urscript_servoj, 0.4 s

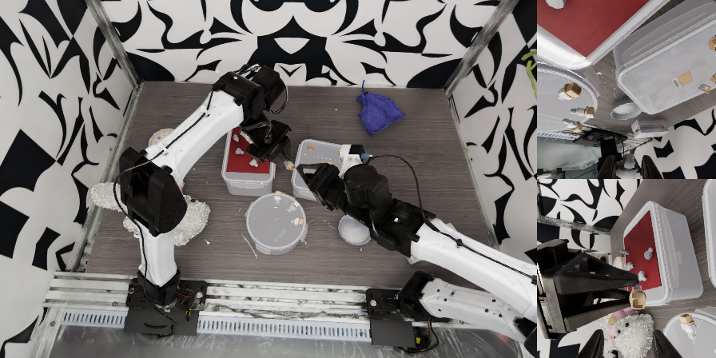R joints 49 62 40 -1 4 77, 251 -33 223, 66 65 -39, -9 -45 -89, 33. L joints -32 112 110 -77 27 -83, 300 16 195, -13 -48 -87, 76 -61 22, 18. Camera -99 29 843, 47 3 -88, 5 -100 -1
servoj([0.8485, 1.0889, 0.7016, -0.0154, 0.0773, 1.3401]) # right
rq_move(163) # right
servoj([-0.5618, 1.9634, 1.9279, -1.3357, 0.4641, -1.4404]) # left
rq_move(204) # left

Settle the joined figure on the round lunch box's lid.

servoj([0.7157, 1.4643, 1.1621, -0.6514, 0.0807, 1.1143]) # right
rq_move(162) # right
servoj([-0.5671, 1.9290, 1.8480, -1.3057, 0.3808, -1.0928]) # left
rq_move(255) # left
